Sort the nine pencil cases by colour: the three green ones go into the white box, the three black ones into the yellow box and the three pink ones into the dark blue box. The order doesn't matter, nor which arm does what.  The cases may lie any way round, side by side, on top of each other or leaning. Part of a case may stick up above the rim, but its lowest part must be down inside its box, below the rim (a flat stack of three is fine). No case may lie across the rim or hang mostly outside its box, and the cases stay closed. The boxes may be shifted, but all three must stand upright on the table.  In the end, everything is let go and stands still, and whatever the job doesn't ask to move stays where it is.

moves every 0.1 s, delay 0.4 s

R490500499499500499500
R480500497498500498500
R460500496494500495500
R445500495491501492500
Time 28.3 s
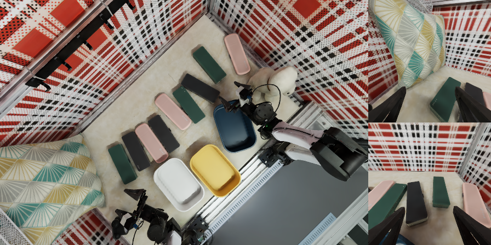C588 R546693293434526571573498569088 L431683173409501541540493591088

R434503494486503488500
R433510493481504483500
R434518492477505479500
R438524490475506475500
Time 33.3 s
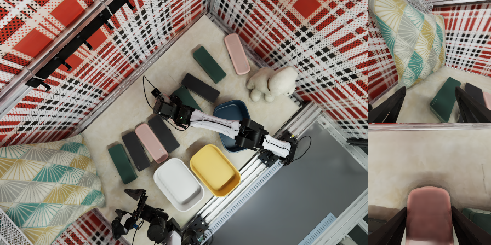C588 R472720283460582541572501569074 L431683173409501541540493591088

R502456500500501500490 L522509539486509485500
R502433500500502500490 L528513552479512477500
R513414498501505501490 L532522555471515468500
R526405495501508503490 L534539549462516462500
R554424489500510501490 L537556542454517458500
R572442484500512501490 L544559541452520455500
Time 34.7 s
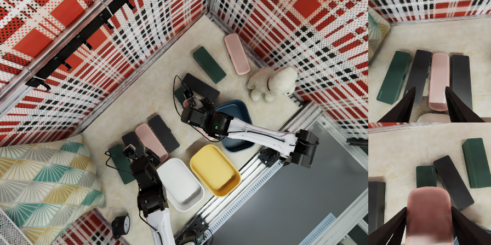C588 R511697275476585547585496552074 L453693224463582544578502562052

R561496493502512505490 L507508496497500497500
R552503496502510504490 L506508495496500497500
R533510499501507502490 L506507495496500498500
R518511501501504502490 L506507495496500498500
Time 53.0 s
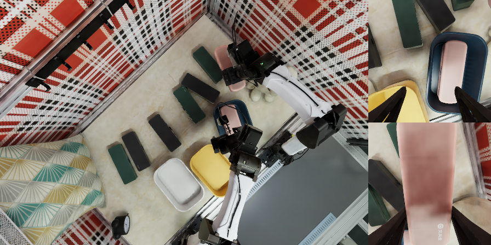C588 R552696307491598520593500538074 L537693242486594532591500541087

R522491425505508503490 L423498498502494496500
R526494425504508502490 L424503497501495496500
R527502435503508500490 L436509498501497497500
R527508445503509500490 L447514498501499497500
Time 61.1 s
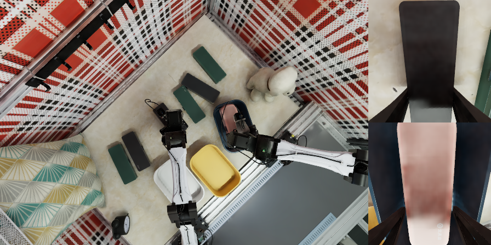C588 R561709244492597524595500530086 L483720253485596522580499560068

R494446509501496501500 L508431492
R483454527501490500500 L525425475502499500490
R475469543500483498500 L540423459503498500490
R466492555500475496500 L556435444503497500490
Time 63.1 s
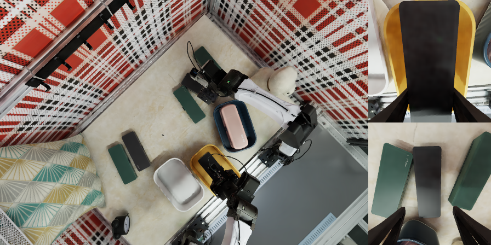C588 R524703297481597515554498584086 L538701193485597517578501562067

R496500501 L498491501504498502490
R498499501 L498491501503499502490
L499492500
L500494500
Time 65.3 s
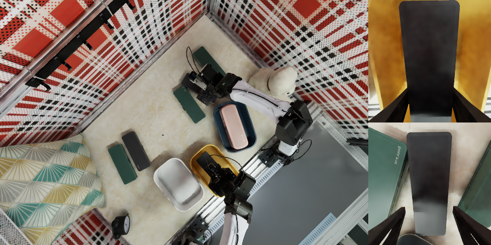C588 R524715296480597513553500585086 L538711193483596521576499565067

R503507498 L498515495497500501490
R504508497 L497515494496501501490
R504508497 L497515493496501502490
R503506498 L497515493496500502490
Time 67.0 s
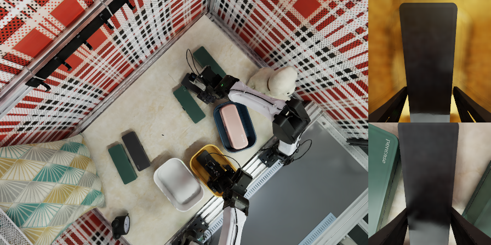C588 R523720297479597514553499585067 L538719194484596521576499565081

R504402479502505503490 L483421497500503501500
R513426448501507502490 L457448499497504502500
R516452424500507501490 L434474503495504503500
R518478406499508499490 L417493508495506504500
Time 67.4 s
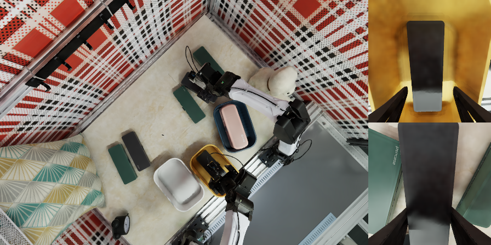C588 R523711297481597512553500585067 L540707196485596522576497565081

R517490406500510500490 L418501513497509503500
R515492414501513502490 L423503516499513502505
R514490419503515504490 L426501522501514501505
R511488421504516506490 L427500526503515500500
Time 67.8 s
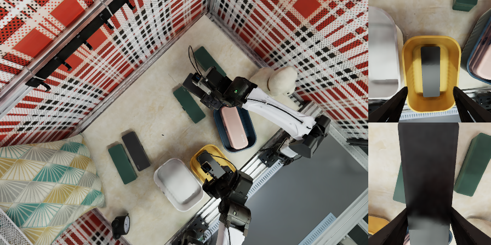C588 R526692282480597514557500582067 L527691200485596523576497565081

R510489421504517506490 L427502529502515500500
R512490421503517506490 L427502533503515500500
R514492422502518505490 L426500535504515501500
R517493423502518504490 L426499533504514501500
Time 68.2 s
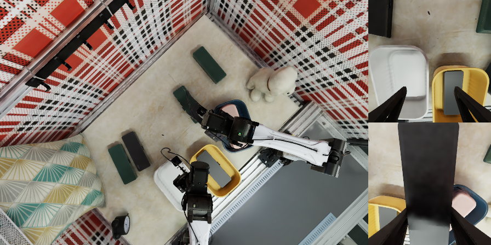C588 R531694250485598512560499580067 L499693204484597519578501562085

R518493424502518504490 L425499533504514501500
R516500435502516503490 L426502531503513501500
R511506445502515503490 L427505528502512500500
R505510469503513503490 L440511521501510500500
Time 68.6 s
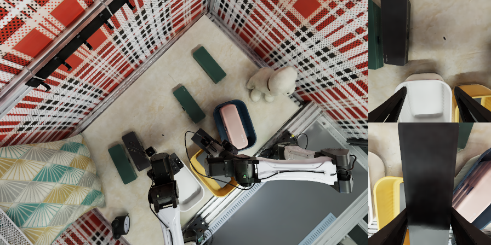C588 R534694221484598514565500576067 L473696212486597519583501556085

R500510485503510504490 L451515517500508499500
R496502497502508505490 L472517509500507499500
R496498502502505505490 L485515508500505499500
R498496503503503504490 L496508504501504499500
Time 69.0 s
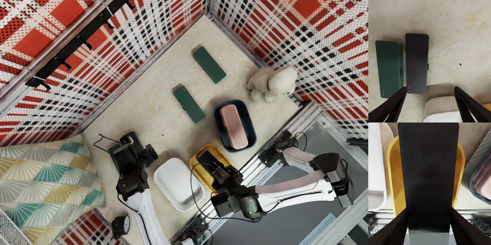C588 R539698197486598515571499570067 L447698222486596523587501550085

R499496504503502503490 L497502505502502500500
R500496504503501502490 L497498505503501500500
R500496504503500502490 L497497505503501500500
R501496503503500502490 L496497505503500500500
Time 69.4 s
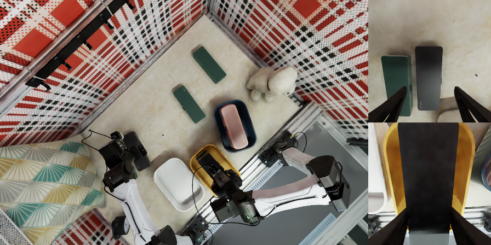C588 R539700194485598516576501565067 L437705224488597522589501546085

R501496502 L496497505
R501496501 L496497505
R501496501 L496498504
R501497501 L497499502
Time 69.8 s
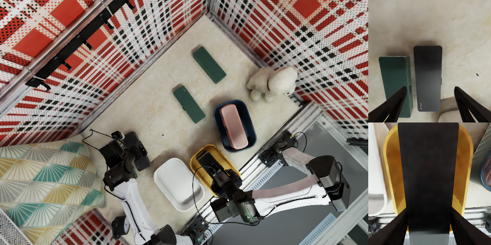C588 R539700194484597517577501564067 L437705225488597522590501544085

R501497500
R501497500
R501498500
hold
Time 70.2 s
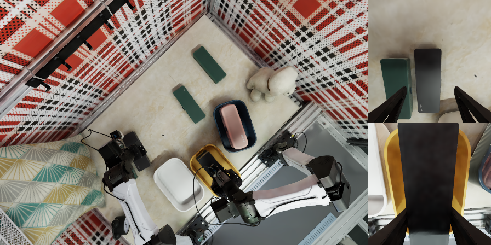C588 R539700195483597519576500564067 L436704226488596524590500544085

hold
hold
hold
R499509499 L500511500
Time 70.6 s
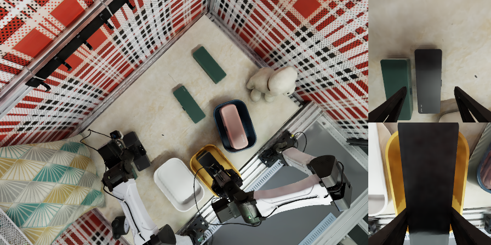C588 R539700195483597519576501564067 L436704226488596524589500545085

R499517498 L499521500
R498525497 L500533499
R496530496 L501542497
R494529496 L500539498
R494528496 L499532500
R494521496 L498520501
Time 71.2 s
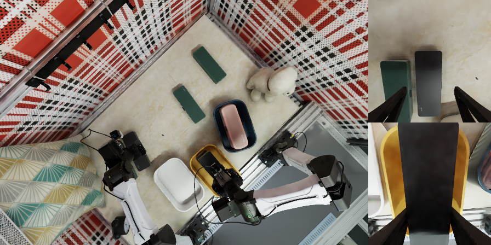C588 R540702195484597519576500564067 L435706226488596525589500545085

R494516496 L499513500
R495512497 L500508499
R496510498 L501507497
R498510498 L502507495
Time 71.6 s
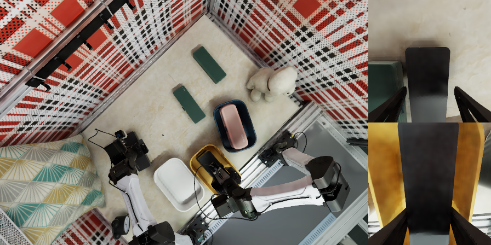C588 R540708195483597519576500565067 L436717226489597524589500545085

R498510499 L503507494
R499510499 L503508494
R499508499 L503506495
R500504499 L501502497
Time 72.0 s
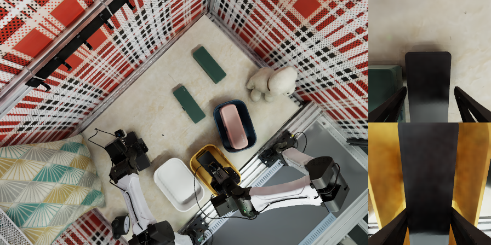C588 R539709195482597518576502565067 L435718227487596526589500545085

L500501499
R500500500500500499514 L500500499500500500467
R500500500500500499514 L500500499500500500467
R500500500500500499512 L501500500500500500482
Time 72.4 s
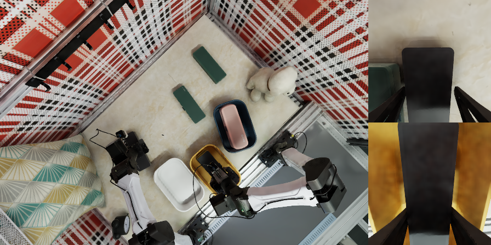C588 R539712195483597519576501565067 L436720226488596524589500545085

L501500500500500500486
L501500500500500500486
L501500500500500500485
R500488500 L501489500
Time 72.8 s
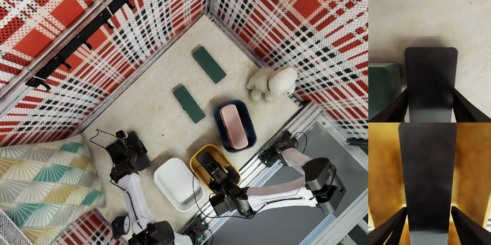C588 R539712194483597519576501565080 L435720226488596524589500545068

R500477499 L501478499
R499456502 L501455499
R501440507 L501431500
R503441530 L514415499502498501490
R505451553 L529410493502497501490
R507474577 L556428482501495500490
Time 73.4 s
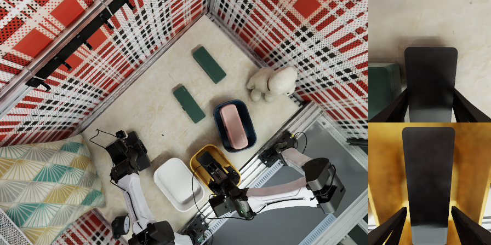C588 R538709194484597520576500565081 L436720225489597523589500545068

R506490584501498497500 L575445481501494500490
R506501582501495497500 L587467480501493501490
R502503579500492498500 L585481482501491501490
R496500576499491501500 L578488484503489502490
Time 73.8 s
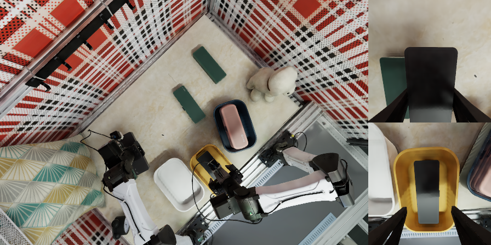C588 R536693203481596519579503562081 L438702225489597523589499546068

R492498576499490503500 L573488486505487503490
R491498576500490504505 L572486487506486504490
R489499576500490504505 L572484488507486503490
R485500578500490504500 L573485488507486503490
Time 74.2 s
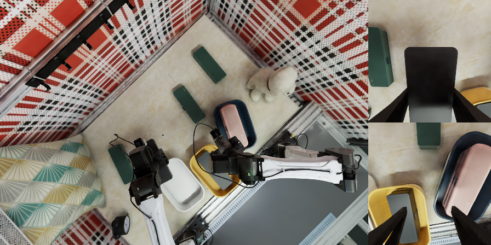C588 R539693233489597521582497557081 L467695217491598519588499547068

R483499579500490504500 L572487485506485502490
R484498580501491504500 L571489484505485502490
R485498580501491504500 L570490482505485502490
R487498580501492504500 L558496484504486502490
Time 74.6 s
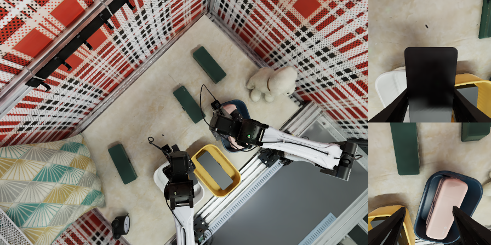C588 R539694260489597520582497557085 L494696211489598518585500552068

R488499581501492503500 L547502484503487502490
R490502578500493502500 L524509489502489503490
R492506576500493502500 L508514494502491503490
R495515561499493501500 L499510499502493504490
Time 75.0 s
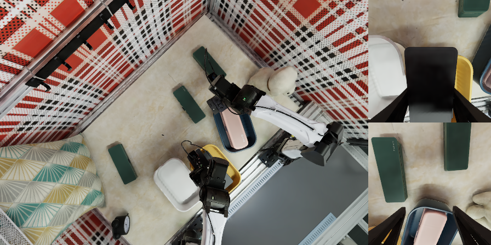C588 R537695287488597520582498557085 L521696206488597520583498556068

R497521548498494501500 L497502502502495503490
R498523526497494501500 L497496504503497503490
R497520513498495501500 L498495503503498503490
R496511504499496502500 L497495502502498503490
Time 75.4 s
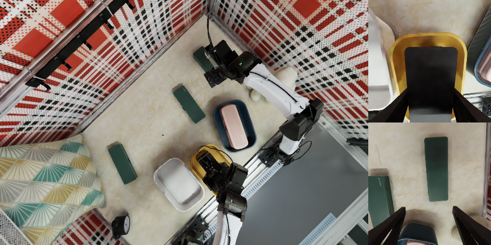C588 R534696315487596523581497558085 L531700202487597519579498562068

R495503503500497503500 L497495502502498503490
R495501503501497503500 L498495501501499503490
R495501503501497503500 L499495501
R495501503501497503500 L500496500
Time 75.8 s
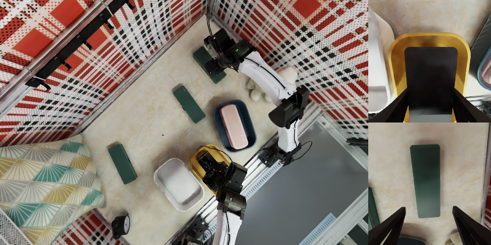C588 R535704325488597520580497560085 L531701202486597520577498564068

R495501503500498503500 L501496501
R496502501500498503500 L501498501
R498502501
R499502501
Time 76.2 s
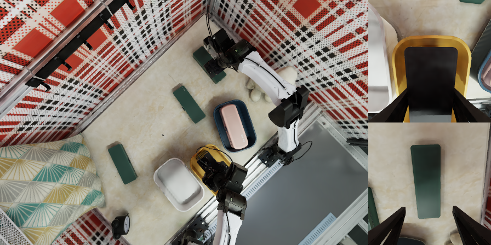C588 R535704325488597520579497561085 L530700202484596521576499565068

hold
R501499501
R501499501
R502499501
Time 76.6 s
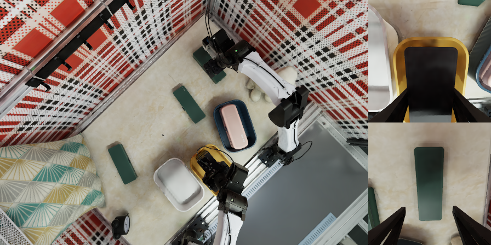C588 R533705325485597520578499563085 L530699203483596521576499565068

hold
hold
hold
hold
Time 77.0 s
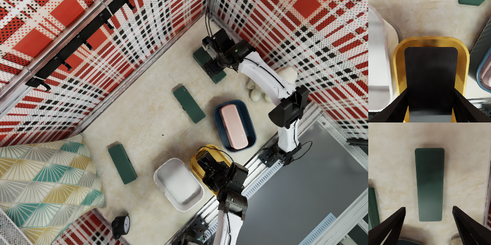C588 R533705325484597520578499563085 L530700203483596521576499565068

hold
R500509499 L502504500
R500520499 L502507500
R500529500 L503511501
R498531503 L502515501
R496527505 L500516499
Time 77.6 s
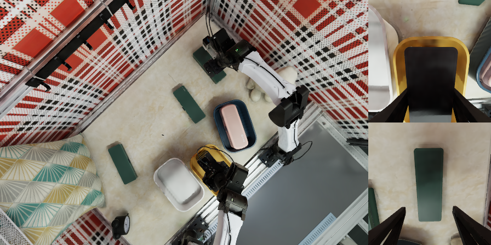C588 R534705326485597520578499562085 L530700203483596521576499565068

R495525506 L499516497
R496519506 L499512497
R497515505 L499509498
R498510503 L499507498
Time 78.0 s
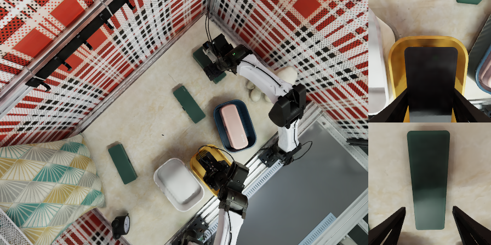C588 R535713324486597518578499563085 L531701204483596521577499564068

R499508502 L499507497
R499507501 L498507496
R500507501 L498507496
R500507500 L499506496
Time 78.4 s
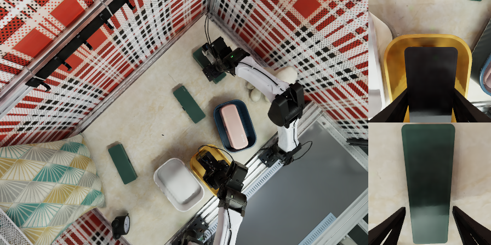C588 R534718325484597520578499563085 L531703204484596522577498564068

R500507500 L499503498
R500507500
R500505500
R500502500500501499467 L500500500500500499514
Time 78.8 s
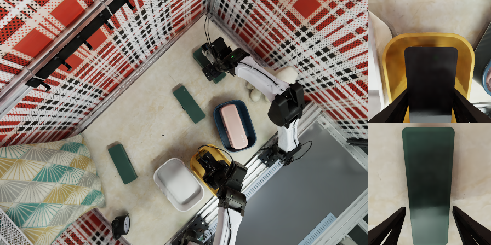C588 R534718325484596521578499563085 L531704203483596521577499564068

R500499501500501500467 L500500500500500499514
R500498501500501500482 L500500500500500499512
R499498500500500500485
R500499500500500500485
